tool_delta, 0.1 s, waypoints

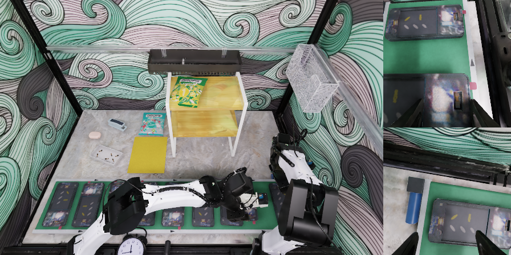R 376 791 385, 42 91 1, 16 -6 -98, 76. L 207 799 278, 63 78 -2, -5 2 -100, 58. Camera 887, 0 76 65, 100 -1 0

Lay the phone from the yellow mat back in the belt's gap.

R500501500500500501501 L552502525505502498460
